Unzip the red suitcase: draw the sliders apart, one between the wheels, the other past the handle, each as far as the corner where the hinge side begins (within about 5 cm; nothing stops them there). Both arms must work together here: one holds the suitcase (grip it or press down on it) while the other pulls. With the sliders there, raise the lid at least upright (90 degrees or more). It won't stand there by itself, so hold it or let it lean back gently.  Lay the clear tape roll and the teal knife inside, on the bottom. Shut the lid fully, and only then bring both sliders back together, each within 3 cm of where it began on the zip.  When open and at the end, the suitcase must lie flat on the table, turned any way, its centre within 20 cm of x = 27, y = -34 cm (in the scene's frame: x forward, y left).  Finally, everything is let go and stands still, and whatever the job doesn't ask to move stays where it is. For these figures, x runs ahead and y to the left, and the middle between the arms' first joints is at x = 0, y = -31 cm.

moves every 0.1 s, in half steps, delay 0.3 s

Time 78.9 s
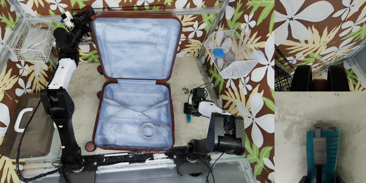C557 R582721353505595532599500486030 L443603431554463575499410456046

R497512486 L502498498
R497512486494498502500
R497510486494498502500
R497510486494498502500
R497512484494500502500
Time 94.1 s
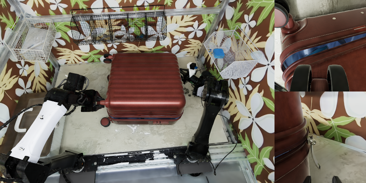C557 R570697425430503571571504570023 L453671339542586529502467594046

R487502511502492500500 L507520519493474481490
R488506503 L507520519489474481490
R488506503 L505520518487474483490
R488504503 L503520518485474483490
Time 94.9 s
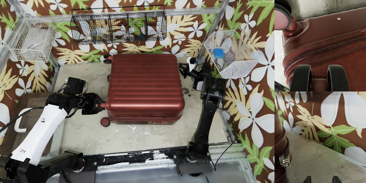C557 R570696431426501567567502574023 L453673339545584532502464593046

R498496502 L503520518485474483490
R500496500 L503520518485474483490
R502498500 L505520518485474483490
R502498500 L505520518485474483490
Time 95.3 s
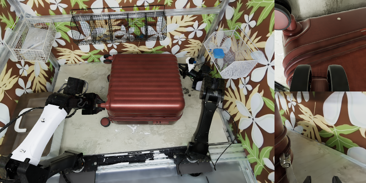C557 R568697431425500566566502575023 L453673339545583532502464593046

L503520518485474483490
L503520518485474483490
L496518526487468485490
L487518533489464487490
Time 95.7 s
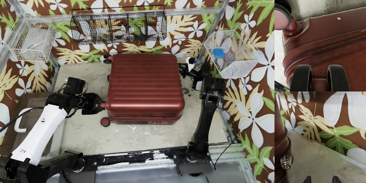C557 R568696431424500565565501576023 L453673339545583532502464593046

L470514544495454492490
L455510557498446494490
L432506573504432496490
L409500589510420501490
L392494598514410503490
L375490607517400507490
L371488608519394510490
L365486610521390512490
L367484608523390516490
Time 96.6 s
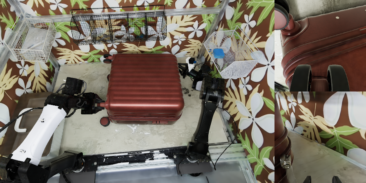C557 R568696431424500565565501576023 L452673340546582534502461592046

L369482606525390518490
L371480604527390520490
L373478604528392522490
L377476605530392522490
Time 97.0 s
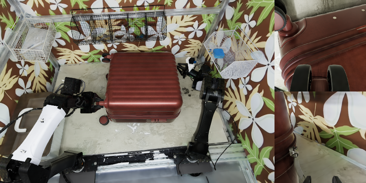C557 R568696431424500565565501576023 L451673342545581537501458591046

L381474605530394522490
L388474604531398518490
L394476602529402516490
L407480591523410508490
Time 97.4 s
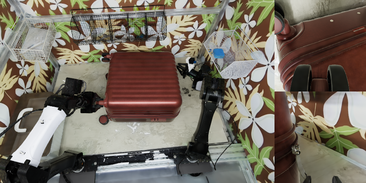C557 R568696431424500565565501576023 L450673343539582541501455589046

L420484580518418503490
L443490560507432492490
L465494539495444486490
L489498517484458477490
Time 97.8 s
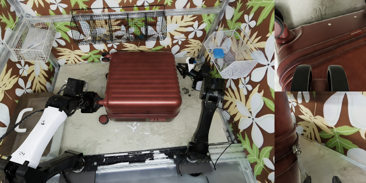C557 R568696431424500565565501576023 L450673343536583543501454589046

L512502495474472468490
L521506486469480463490
L532508476465486461490
L532510478465484463490
L529510482466482467490
L529510482468482467490
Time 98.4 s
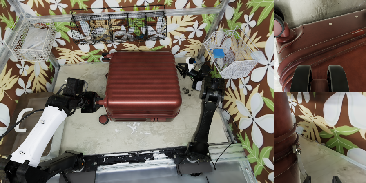C557 R568696431424500565565501576023 L450673343538583541501455589046

L529510482470482468490
L529510484470482468490
L529510484470482468490
L529510484470480468490
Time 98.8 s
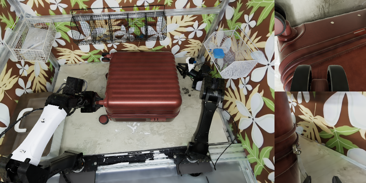C557 R568696431424500565565501576023 L450673343539583540501457590046

L529510484470480468490
L529510484470480470490
L529510484470480470490
L524514478470486472490
L518518471470490474490
L505526464468494475490
L491532455468494479490
L480540446465490483490
L471546438463486489490
L469548431460478493490
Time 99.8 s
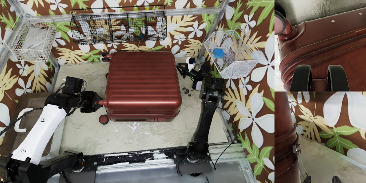C557 R568696431424500565565501576023 L450673343543582538501458591046

L470550425456470497490
L474550422452464498490
L476550418450462498490
L478550422450460498490
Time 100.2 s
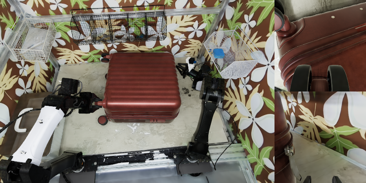C557 R568696431424500565565501576023 L449673341547580538502456590046

L480548424452460500490
L485544437456464499490
L486542449460468497490
L493532467470476494490
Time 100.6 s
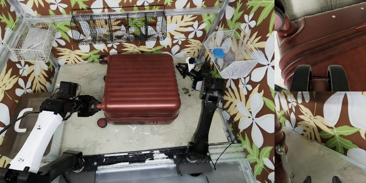C557 R568696431424500565565501576023 L448673336546580538499458591046

L499524482479482492490
L505516488485484491490
L510510497489488487490
L510510497489488487490
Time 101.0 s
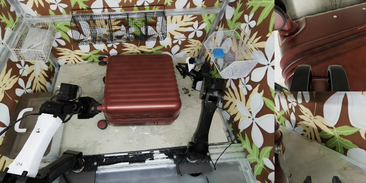C557 R568696431424500565565501576023 L449673335546581537498459591046

L510510497489490487490
L510512495487490489490
L510512495487490489490
L510510495487490487490
L510510495487490487490
L510510495487490489490
L510510495487490489490
L510510495487490489490
L510510495487490489490
L508510499489486489490
L504510504489484489490
L497508512491478489490
L490506521491472491490
L481504533493466491490
L472500544494458494490
L464498555494452494490
L455496567496446494490
R500498502 L444492576498440496490
R500496502502502498500 L435488587502432496490
R499494492504506498500 L424486598506426498490
R496492480506508498500 L415482606508420499490
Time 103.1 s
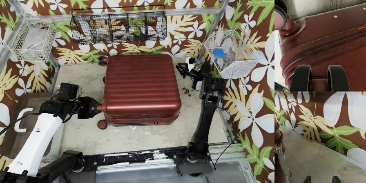C557 R568696431424500565565501576023 L449673335546581536498460592046

R491492465506510498500 L407480613510414499490
R487482457508512497500 L401476617512410501490
R485464459510510497500 L399476614514408501490
R483454465512508495500 L397474612514408501490
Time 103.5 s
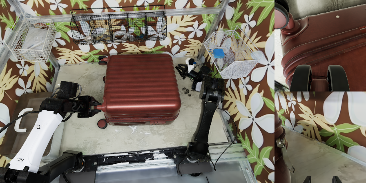C557 R568700428426502567567505574023 L448673336547582534498462593046

R486458477512504495500 L404476603514412501490
R491468485510502497500 L410478595512418501490
R494474494510502497500 L424482578510432503490
R494476494508502497500 L439488563508446503490
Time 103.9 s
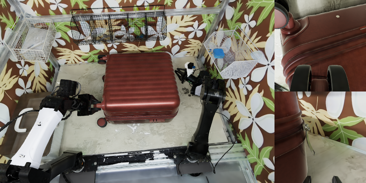C557 R566700422428502569569506572023 L448673339546581535497462592046

R494478494508502497500 L456492545506462502490
R494478494508502497500 L474498528504478502490
R494476494508502497500 L485502517502486502490
R494476496508500497500 L493506508500494502490
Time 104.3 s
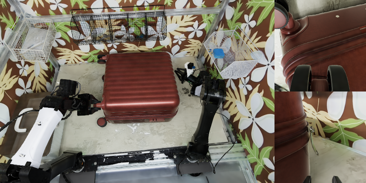C557 R566699422428502569569505572023 L448673339546581535497462592046

R496478500508500497500 L495506508500494502490
R500488500 L497508508500494502490
L495508508500494502490
R500504500 L495508508500494502490
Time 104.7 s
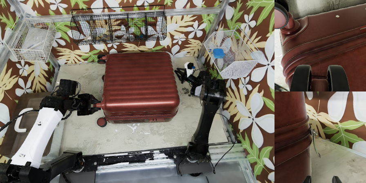C557 R565697422428501570570502572023 L448673339546581535497462592046

R500504500 L495508508500494502490
R500504500 L495508508500494502490
R500504500 L495508508500494502490
R500504500 L495508508500494502490
R500504500 L495508508500494502490
R500504500 L495508508498494502490
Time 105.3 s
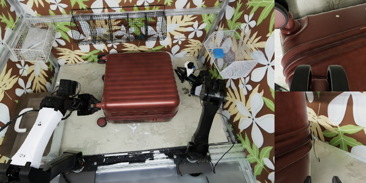C557 R565696422428500570570500572023 L448673339546581536497461592046

R500504500 L495508508498494502490
R500504500 L496508506498494502490
R500504500 L496508506498494502490
R500504500 L496508506498494502490
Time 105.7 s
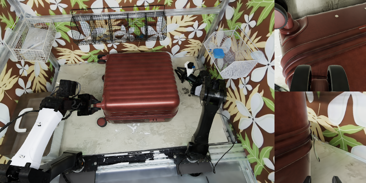C557 R565696422428500570570501572023 L448673339546581537497460592046

R500504500 L495508508498494502490
R500504500 L496508506496494502490
L496508506496494502490
R500504500 L496508506496494502490
R500504500 L496508506498494502490
L496508506498494502490
L496508506496494502490
L496508506496494502490
R490504499496486504500 L496508506496494502490
R478504498491472507500 L496508506496494502490
R469500514491458507500 L496508506496494502490
R462502525491450509500 L496508506496494502490
R455510537493452508500 L496508506496494502490
R451514542493458508500 L496508506496494502490
R451516538496472504500 L496508506496494502490
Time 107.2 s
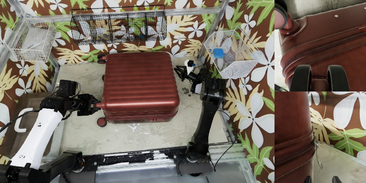C557 R563693425420498560559501580023 L448673339546581537497460592046

R453514532496484502500 L496508506496494502490
R462514521496492502500 L496508506496494502490
R471514518 L496508506496494502490
R483518515 L496508506496494502490
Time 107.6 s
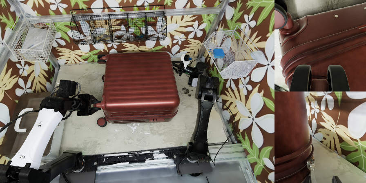C557 R555692432411496545545500589023 L448673339546581537497460592046

R489520511 L496508506496494502490
R493518510 L496508506496494502490
R493516508498500500500 L496508506496494502490
R495516508 L496508506496494502490
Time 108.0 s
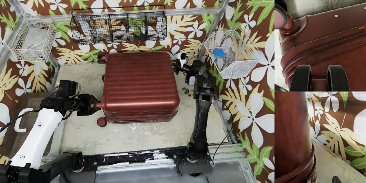C557 R551692433410496543543501590022 L448673339546581537497460592046

R496516506 L496508506496494502490
R496516506500498500495 L496508506496494502490
R496516506500498500495 L496508506496494502490
R496514504500498500492 L496508506496494502490
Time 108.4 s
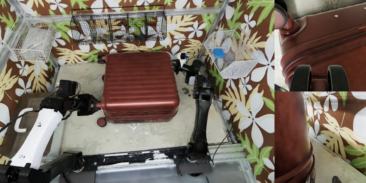C557 R551692433410496544544502590022 L448673339546581537497460592046

R500510502498500500492 L496508506496494502490
R502502500500500500493 L496508506496494502490
R500502498500498500495 L496508506496494502490
R500502496500496500495 L496508506496494502490
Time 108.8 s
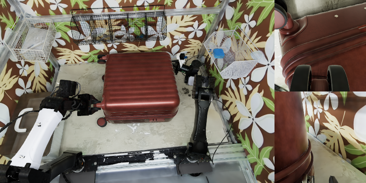C557 R550694434411496544544502590012 L448673339546581537497460592046

R498502494500496500495 L496508506496494502490
R500502494498498500495 L496508506496494502490
R500502494498498500495 L496508506496494502490
R500502494498498500506 L496508506496494502490
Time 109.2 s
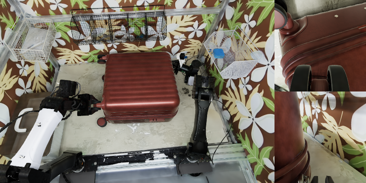C557 R551694435411496545545501589008 L448673339546581537497460592046

R498502494 L496508506496494502490
R500502494 L496508506496494502490
R500502496 L496508506496494502490
R498502496 L496508506496494502490
R498502496 L496508506496494502490
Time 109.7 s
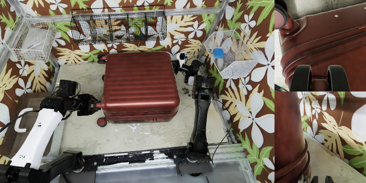C557 R551694435411496545545501589008 L448673339546581537497460592046

R498502496 L496508506496494502490
R498502496 L496508506496494502490
R500502496 L496508506496494502490
R500502496 L496508506496494502490
R500502496 L496508506496494502490
R498502496 L496508506496494502490
R503504492498500498500 L496508506496494502490
R509506491498502496500 L498506506496494502490
R517510483498506494500 L498506504498496502490
R522512478499508490500 L498504504
R527514464497514488500 L500504502498498502490
R530516454495518486500 L500502502
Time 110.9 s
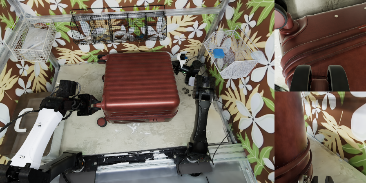C557 R552694433411497546546500589008 L448673339546581537497460592046

R527516440493522483500 L500502500500500500490
R523514434493526481500 L500500500
R516514419492526479500
R515512411492526479500
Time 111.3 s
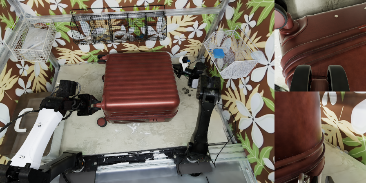C557 R556694424414503551551501586008 L448673339546581537497460592046

R512514399489520481500
R511514388489516483500
R507516380487508485500
R504520372487502487500
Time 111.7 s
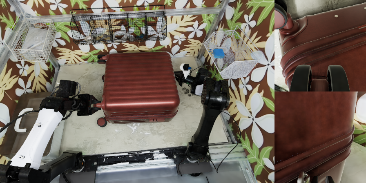C557 R557694406419512558558501581008 L448673339546581537497460592046

R502522372485498489500
R499524365483492493500
R496522369484488495500
R494520375484486497500
